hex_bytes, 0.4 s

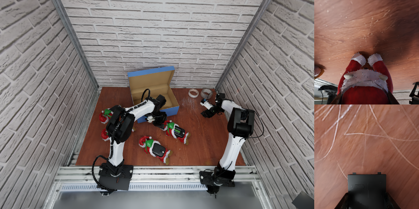R 444 872 582, -22 94 28, 79 0 62, 46. L 81 794 426, 44 88 -16, 35 -1 94, 48. Camera 886, 3 79 61, 100 -4 0

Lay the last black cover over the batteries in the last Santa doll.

85A8056E97E57F97F68CC800800800800800800892
